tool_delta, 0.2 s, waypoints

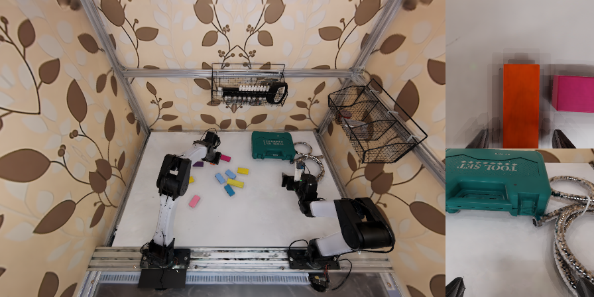R 353 819 491, 4 44 90, 100 -2 -4, 93. L -63 867 630, 14 91 39, 94 0 -34, 55. Camera 889, -1 77 63, 100 1 0

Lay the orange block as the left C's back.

L495500504500499500499
